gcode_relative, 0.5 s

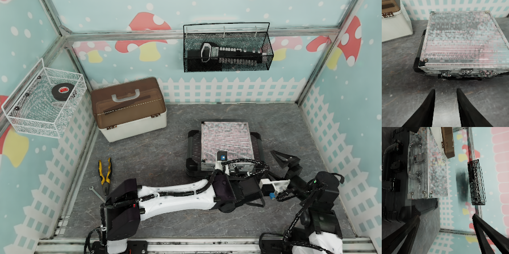R 241 -242 207, 84 51 -19, 25 -5 97, 91. L 217 -52 168, 75 1 -66, -1 -100 -3, 35. Camera -126 41 883, 62 0 -78, 0 -100 -1

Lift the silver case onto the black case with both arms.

T1 G91 G1 X0.3 Y-0.2 Z0.7 A0.0 B-0.2 C0.0 S91.4
T2 G91 G1 X0.3 Y-0.8 Z0.9 A0.2 B-0.1 C0.2 S35.7
